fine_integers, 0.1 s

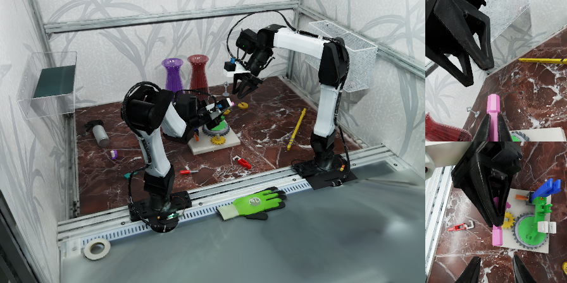R 241 -56 236, -8 56 -83, 99 17 2, 34. L 229 -2 193, 37 -93 -3, -67 -24 -71, 9. Camera -805 397 861, 76 -26 -60, -32 -95 0
24090,-5605,23555,-16992,-20220,-5420,3409,22942,-245,19328,11350,-17264,19703,852

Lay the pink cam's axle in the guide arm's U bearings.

24066,-5620,23549,-16996,-20216,-5403,3376,22953,-239,19056,11535,-17288,19621,0
